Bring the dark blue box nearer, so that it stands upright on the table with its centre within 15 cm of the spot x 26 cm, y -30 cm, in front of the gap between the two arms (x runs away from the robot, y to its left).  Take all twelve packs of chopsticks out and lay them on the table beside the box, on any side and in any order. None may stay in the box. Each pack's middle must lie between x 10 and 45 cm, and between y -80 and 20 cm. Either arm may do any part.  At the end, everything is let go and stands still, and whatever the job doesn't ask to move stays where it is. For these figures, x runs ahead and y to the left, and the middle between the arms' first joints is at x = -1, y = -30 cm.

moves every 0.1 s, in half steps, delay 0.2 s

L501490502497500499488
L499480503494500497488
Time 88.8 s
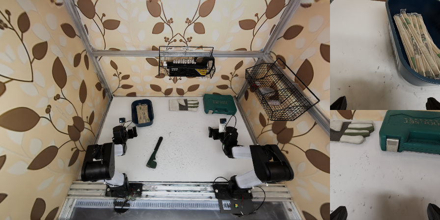C551 R589704381493543590600500507091 L434706381500551586600492505090

L504456512486498494482
L508426528482496491489
L518418543474496489484
L525436543463494485489
L531474538453492484483
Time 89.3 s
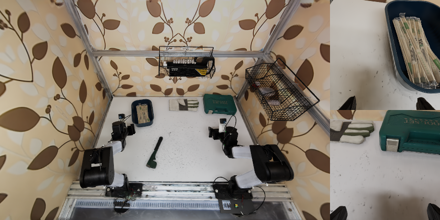C551 R589704381493543590600500507091 L435698385501555583599490506066

L530506532449492484489
L526528520450492486494
L520526512458492488500
L516514510469494492500
L513504511476494492500
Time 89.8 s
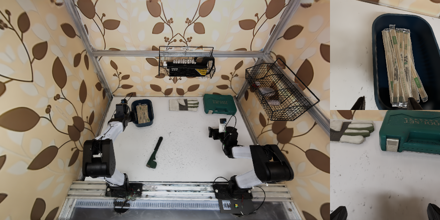C551 R589704381493543590600500507091 L441689397505570571598482510047

L511502512479496495500
L511500512484496495500
L509500509487498496500
L511500508487498498500
L510498511489498497500
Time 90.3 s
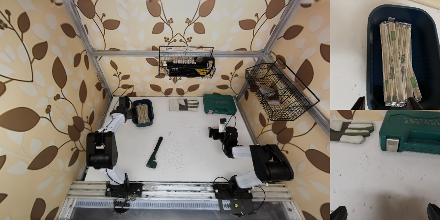C551 R589704381493543590600500507091 L443690400506579561597480516047

L512496514489498497500
L509498509492500497500
L505498504
hold
L504498503
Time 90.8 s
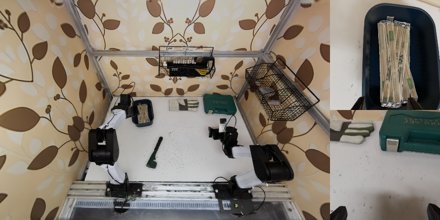C551 R589704381493543590600500507091 L445690402507581558596479517047

L503496505
L503496505
L502496504
hold
hold
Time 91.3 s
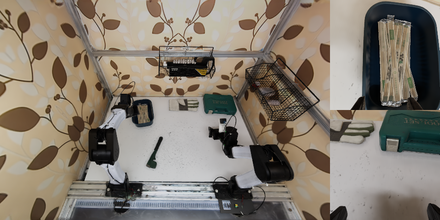C551 R589704381493543590600500507091 L445689402507582557596480518047

hold
hold
L495506507
L489514513
L473532530501498502500
L462546544503496501500
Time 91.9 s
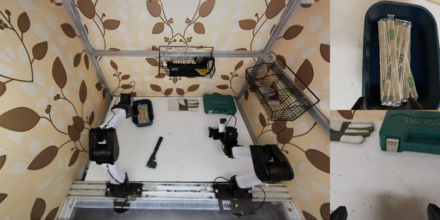C551 R589704381493543590600500507091 L445690402507582556596480518047

L463534542504498500500
L462536544507498501500
L469530548512500501500
L473532552512502501500
L477524542509502500500
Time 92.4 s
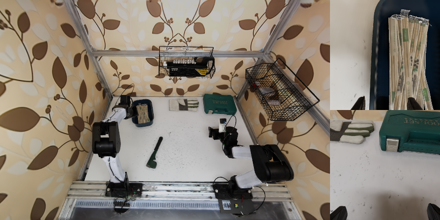C551 R589704381493543590600500507091 L440701408505584553596481521047

L482520534509502500500
L487512532512502501500
L489512531510502502500
L489516526507502501500
L488514524507502501500
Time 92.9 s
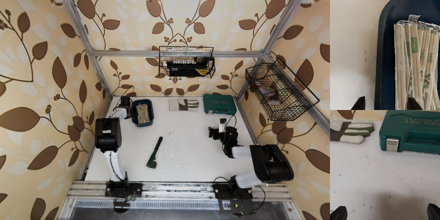C551 R589704381493543590600500507091 L438708413506584554596480521047

L489508522507502501500
L488506520507502501500
L490506519507502501500
L490508519507500501500
L490506516507500501500
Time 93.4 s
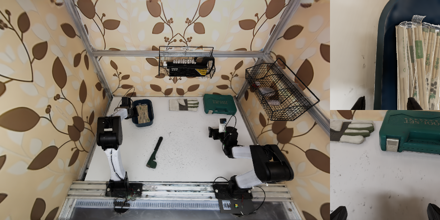C551 R589704381493543590600500507091 L438711415506584554596480521047

L489502514507500501500
L490496512507500501500
L489496510505500502500
L490496507
L490498507
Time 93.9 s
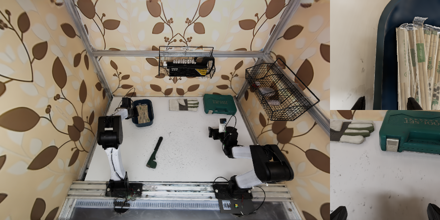C551 R589704381493543590600500507091 L438713416506583555596480520047

L490498507
L491498505
L494500501
hold
hold
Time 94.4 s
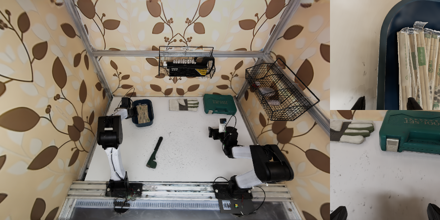C551 R589704381493543590600500507091 L437712417505582557596480520047

hold
hold
L501502497499500498460
L501502497499500498460
L499502498500500500475
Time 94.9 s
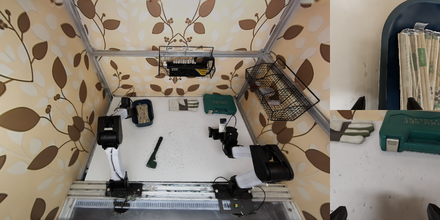C551 R589704381493543590600500507091 L437712417505582557596480520025

L502502499
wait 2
L501492497
L503482496
L508454494
L512426489
L527398479500506500497
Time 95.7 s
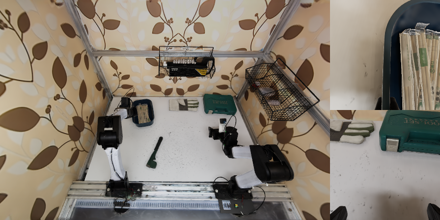C551 R589704381493543590600500507091 L437712417505582557596480520004

L541372470502510499497
L558370463508518498497
L576376460512528498497
L572402465512528498497
L576436456509532495497
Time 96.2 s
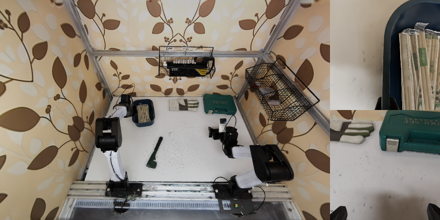C551 R589704381493543590600500507091 L441700412507584553597482516004

L580460445504536495497
L581468440503538496497
L588460440507540496497
L592452443511542494497
L592450443512542494497
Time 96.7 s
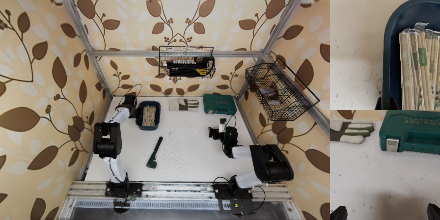C551 R589704381493543590600500507091 L453698403517585549598482498004

L590452444511542492497
L591458441510542493497
L591460441510540493497
L592462439507540492497
L591462437507540492497
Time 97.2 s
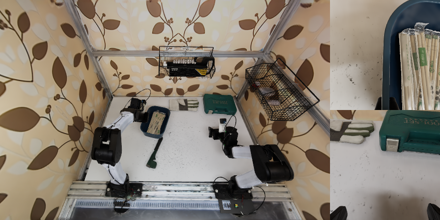C551 R589704381493543590600500507091 L468697393529585545595481475004

L588462436507540492497
L587464432507540492497
L587464432506542490497
L587466432504540491497
L587466432504540491497
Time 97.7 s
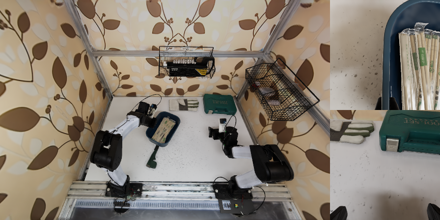C551 R589704381493543590600500507091 L484696381539585536585481451004

L587468428504542491497
L584468427503540489497
L582468428502540490497
L582468428502540490497
L580468429502540490497
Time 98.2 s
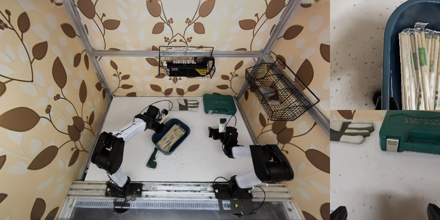C551 R589704381493543590600500507091 L500696371547584525571481432004

L581474431502542490497
L582480432502542490497
L572482442502536490497
L566500450499530489497
L561516457499526489497
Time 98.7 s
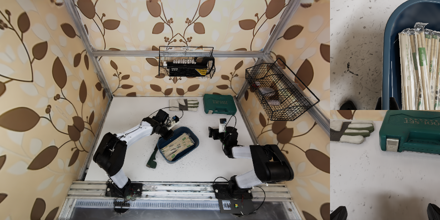C551 R589704381493543590600500507091 L513697358552584513552481417004

L548510471499518489497
L539522475500514491497
L530526480499508489497
L528530481499506489497
L525518483500506491497
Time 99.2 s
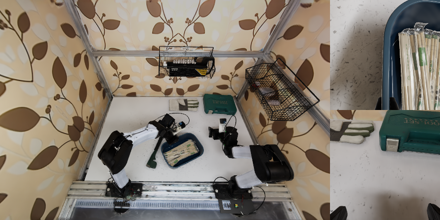C551 R589704381493543590600500507091 L519702354553584508544481412004

L525510487500506491497
L525502492501504488497
L521506493502502490497
L519510488498502492497
L519508488498502492497
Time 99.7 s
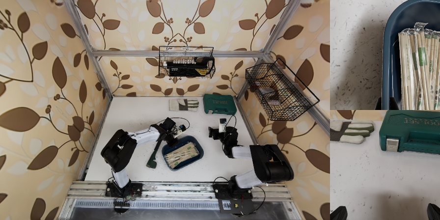C551 R589704381493543590600500507091 L520709353554584508543481412004

L517502489498502492497
L517502489498502492497
L514506488496502493497
L513508486497502495497
L511506486
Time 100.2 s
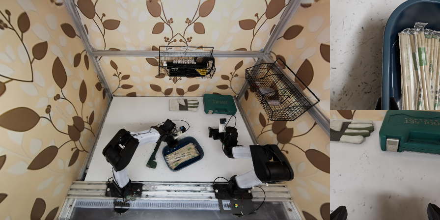C551 R589704381493543590600500507091 L521711353555583508542481411004

L508506485
L508504485
L506504486
L506504486
L506504486
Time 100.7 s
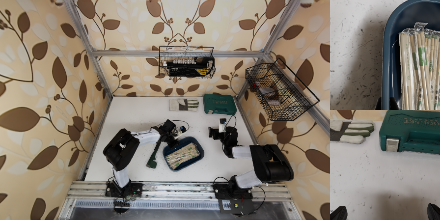C551 R589704381493543590600500507091 L522712353557582508542480411004

L505502488
L504502491
L500502496
hold
hold
L499500498498500501531
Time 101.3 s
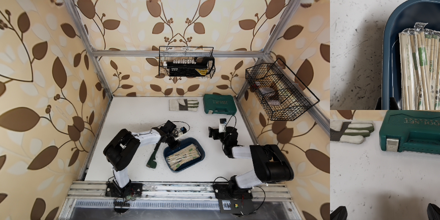C551 R589704381493543590600500507091 L523712352557582507541479411004

L499500498498500501531
L499500498498500501521
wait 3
L496490500498500501505
L494480501500500500505
L489452501501500502513
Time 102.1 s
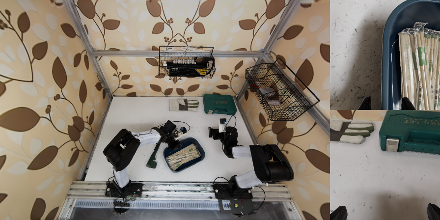C551 R589704381493543590600500507091 L522712351557582507541479411036

L488424504503500501511
L494398497505502506520
L495388487509504513514
L499406467508504528521
L499432446505504540514
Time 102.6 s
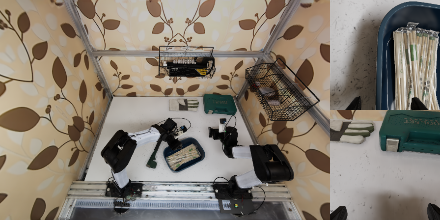C551 R589704381493543590600500507091 L522702351554584505541478412063

L495456439503500546521
L487470448503496546514
L479482464504492543507
L474496484501492533500
L474498489502492530500
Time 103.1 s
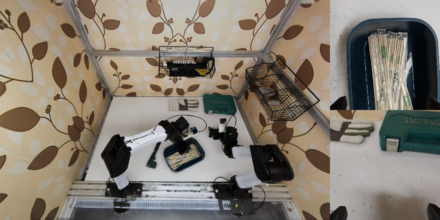C551 R589704381493543590600500507091 L528690339538592505538489408090

L479496490504492525500
L488488490505494522500
L493486490505496518500
L492486493505496518500
L488490499506494515500
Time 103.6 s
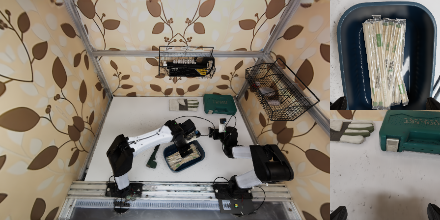C551 R589704381493543590600500507091 L527690335526596504539493408090

L490490498506496515500
L490490498506496515500
L493490499506496512500
L490492503505496509500
L488494506504496507500
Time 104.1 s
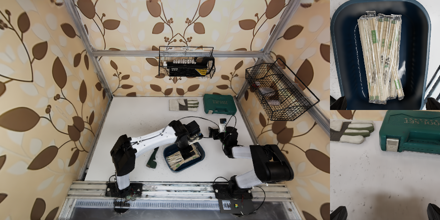C551 R589704381493543590600500507091 L528688332520598504539496408090

L489494510505496506500
L492494511506496503500
L493494513506496503500
L494494510504496503500
L497494508
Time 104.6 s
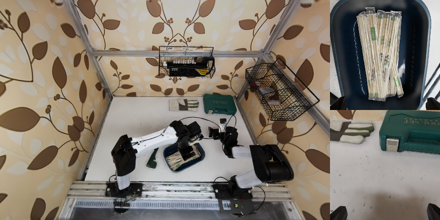C551 R589704381493543590600500507091 L527688332517598505540498408090

L497498504
hold
hold
hold
hold
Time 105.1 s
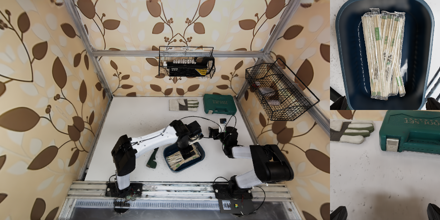C551 R589704381493543590600500507091 L527687333517598507541499409090

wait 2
L501512502498500505500
L502520504497498508500
L506542508492494515500
L509556513489490522500
L510570515490490523500
L506578515490490523500
L497556508493492517500
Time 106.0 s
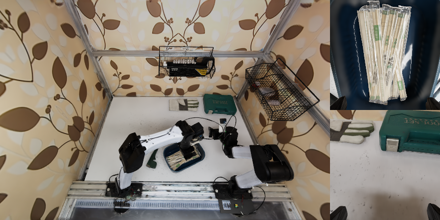C551 R589704381493543590600500507091 L528696334508600502543499410090

L499546507497494508500
L500540509
L502544508502496499500
L499540507
L499538507
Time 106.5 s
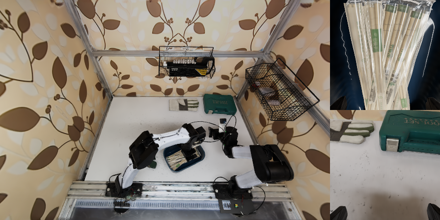C551 R589704381493543590600500507091 L529708335498600498546499411090

L499534507
L497534506
L497532506
L497528506
L497524506
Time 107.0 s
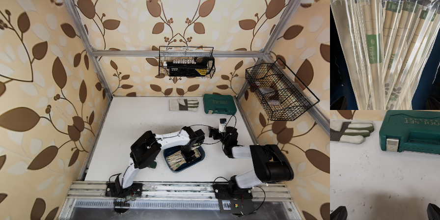C551 R589704381493543590600500507091 L529714335498600498547499412090

L497524506
L496524505
L494524505
L493520504
L494514505
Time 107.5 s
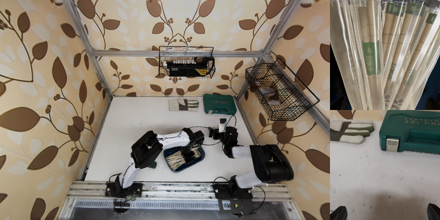C551 R589704381493543590600500507091 L529717335499600498547499412090

L494510505
L493510504
L493508504
L493508504
L493508504
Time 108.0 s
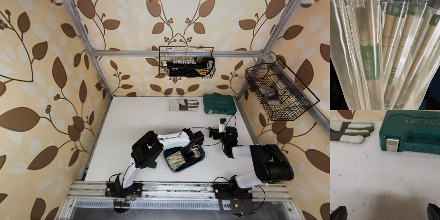C551 R589704381493543590600500507091 L530718335499600499547499412090

L493506504
L496504502
hold
hold
hold
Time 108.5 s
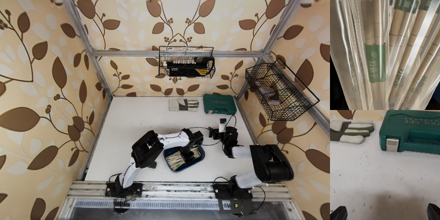C551 R589704381493543590600500507091 L529719336498600499547500412090

L500500500498500501495
L499500498498500501495
L500498500500500500492
L502496499500500500492
L500496500500500500492
L500496500500500500492
L500496500500500500492
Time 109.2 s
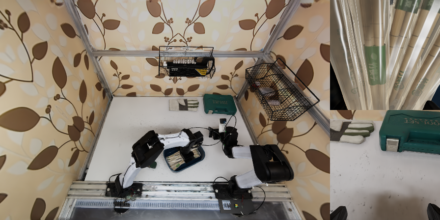C551 R589704381493543590600500507091 L528720336498600498548500412077

L500496500500500500492
L500496500500500500492
L502496499500500500492
L502496499500500500492
L503496501500500500492
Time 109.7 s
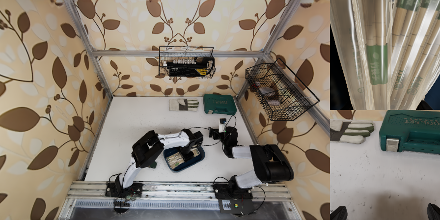C551 R589704381493543590600500507091 L528720335498600498548500412063

L503496501501500497492
L503498501501500497492
L503498501499500498492
L503498501499500498492
L503498501499500498492
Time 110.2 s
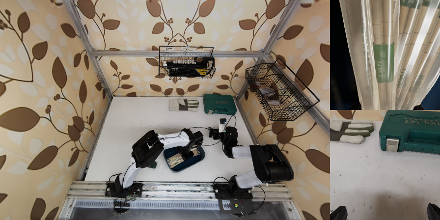C551 R589704381493543590600500507091 L528719335497600498548500412050

L503498501502500499495
L501498502502500499495
L501488502502500499506
L503478501
L503446501
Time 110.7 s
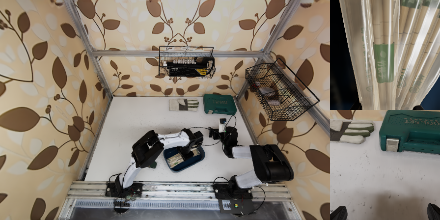C551 R589704381493543590600500507091 L528719335497600498548500412049

L501416502
L486392507500496500500
L468380512500492500500
L441396526498484501500
L425418534498478501500
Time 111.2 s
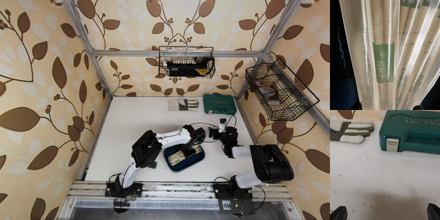C551 R589704381493543590600500507091 L530710337498600499548500412049

L424444533499480503500
L424464533499478503500
L426476532498478501500
L420484537498476501500
L438486528500482500500
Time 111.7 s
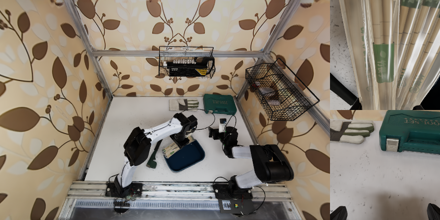C551 R589704381493543590600500507091 L517699347498600499561500421049

L441486529500482500500
L441486529502482499500
L431486536502478499500
L441486530502482499500
L442484532503482496500
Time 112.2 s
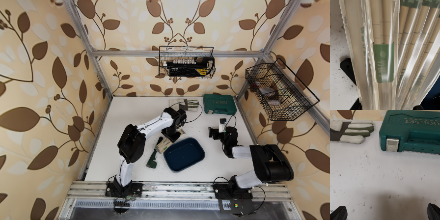C551 R589704381493543590600500507091 L504699356497600497573500432049

L442486532503482496500
L433486540504478498500
L447486532504482498500
L447488532504484498500
L446490535504482498500
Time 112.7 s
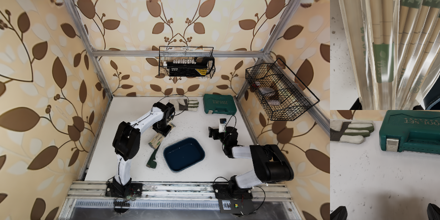C551 R589704381493543590600500507091 L492698364497600497583500444049

L437494544504478498500
L451494537504484498500
L459508537504486498500
L461526538502486499500
L467532535502488499500
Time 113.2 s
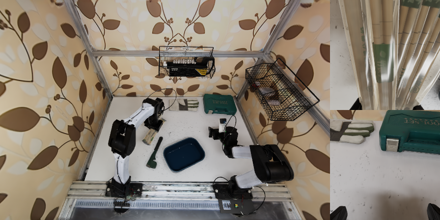C551 R589704381493543590600500507091 L479698372498600497591500458049

L470554529500490500500
L482564521
L490572512
L495570507
L497558506
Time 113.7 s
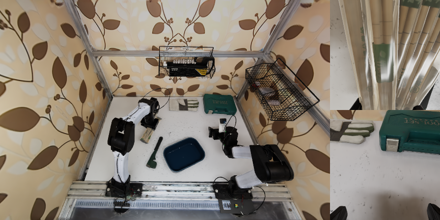C551 R589704381493543590600500507091 L474706376499600497594500465049

L501546506
L501538506
L499536503
L499534498
L498534496
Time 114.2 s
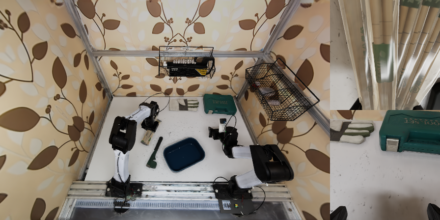C551 R589704381493543590600500507091 L474713377499600498594500465049

L498534496
L498534496
L497528495
L497522495
L497518495
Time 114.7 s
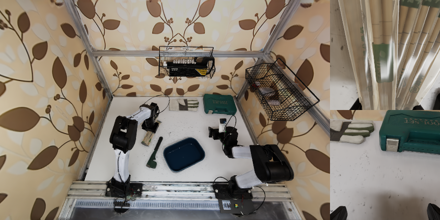C551 R589704381493543590600500507091 L474716378499600499594500465049

L497516495
L496516493
L496514493
L497510495
hold
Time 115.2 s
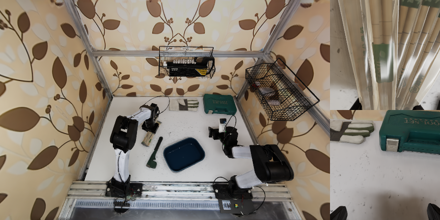C551 R589704381493543590600500507091 L474718377499600498593500464049

hold
hold
hold
hold
L500500500500498500514
L500500500500498500512
